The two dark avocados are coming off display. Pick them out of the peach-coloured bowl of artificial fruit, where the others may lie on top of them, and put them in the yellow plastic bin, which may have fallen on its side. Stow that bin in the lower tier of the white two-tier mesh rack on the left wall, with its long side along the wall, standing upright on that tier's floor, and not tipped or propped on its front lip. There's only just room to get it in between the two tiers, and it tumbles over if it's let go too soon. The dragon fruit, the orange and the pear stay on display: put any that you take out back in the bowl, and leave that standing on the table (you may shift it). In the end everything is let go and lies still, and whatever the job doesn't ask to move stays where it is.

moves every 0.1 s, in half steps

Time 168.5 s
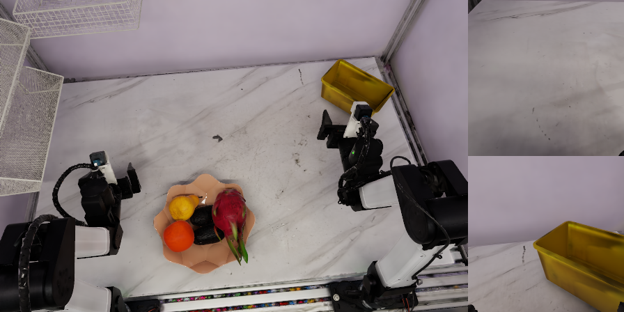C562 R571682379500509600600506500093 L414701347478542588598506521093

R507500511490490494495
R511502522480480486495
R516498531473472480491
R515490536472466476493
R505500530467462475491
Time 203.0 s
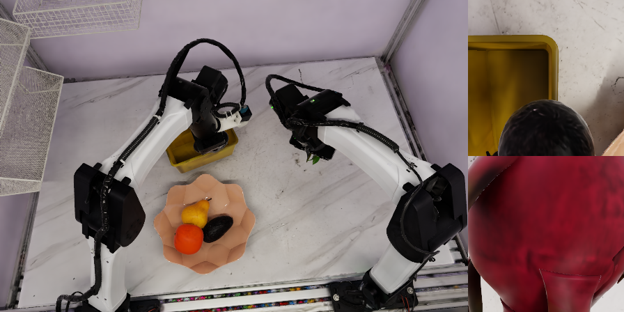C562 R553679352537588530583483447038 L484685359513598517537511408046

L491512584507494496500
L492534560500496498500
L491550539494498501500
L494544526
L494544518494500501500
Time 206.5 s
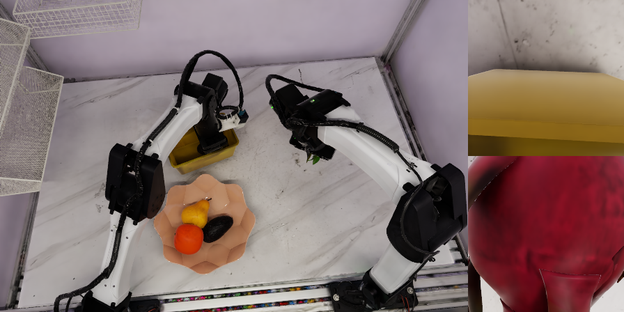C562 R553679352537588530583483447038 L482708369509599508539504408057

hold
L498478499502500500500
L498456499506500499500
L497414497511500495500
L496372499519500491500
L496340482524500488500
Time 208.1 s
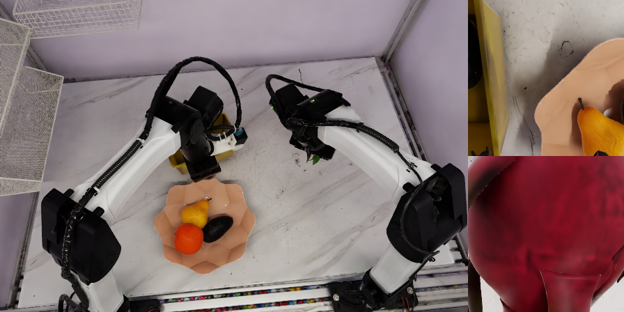C562 R553679352537588530583483447038 L481680336512599510535505406062

L498476412498494499506
L495476409498494499506
L495476411498494499500
L495480411496496501500
L496482421
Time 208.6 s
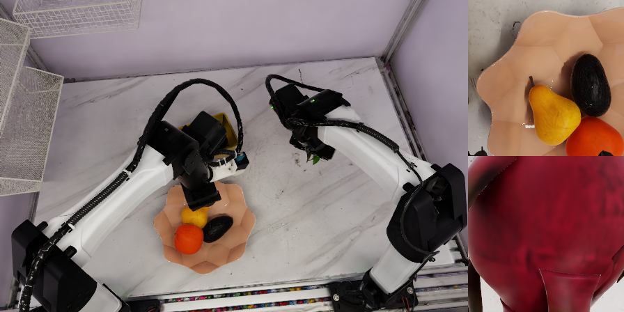C562 R553679352537588530583483447038 L481677319512599507534502406067

L494486433496494501500
L491488445498494500500
L491490455498494500500
L493492469
L494492475
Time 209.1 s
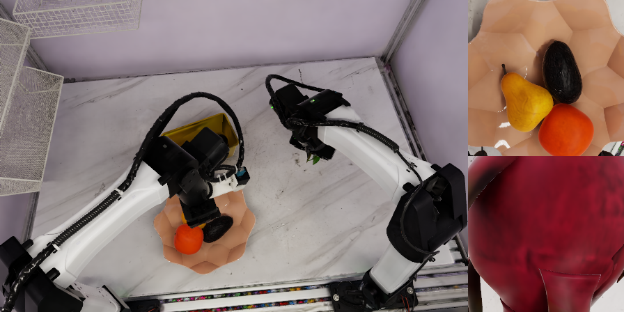C562 R553679352537588530583483447038 L481676310512599505534501406067

L492492477
L494492473
L494490473
L494490473500496500500
L492492475
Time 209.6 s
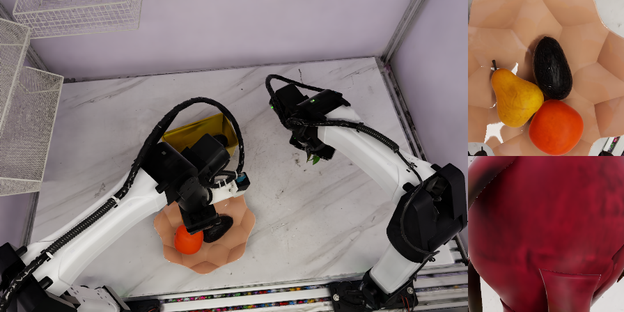C562 R553679352537588530583483447038 L481675307512599504534500406067

L493494479
L492494483
L493494489
L494494491
L494494493
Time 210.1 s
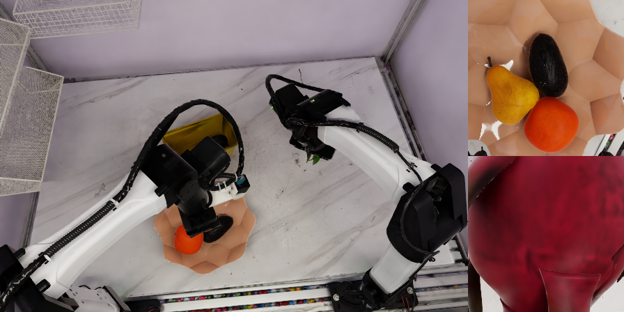C562 R553679352537588530583483447038 L481675305511599504535500406067

L494494493
L494496493
L497498497
hold
hold
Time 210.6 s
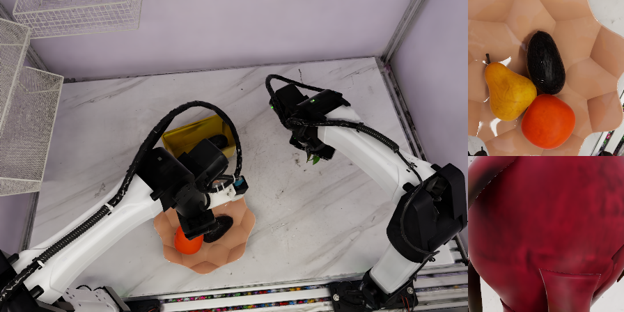C562 R553679352537588530583483447038 L480674304512599504536500407067

hold
L507522504499500504500
L514544505500498508500
L523570509498496511500
L528588516499494513500
L532590523499494513500
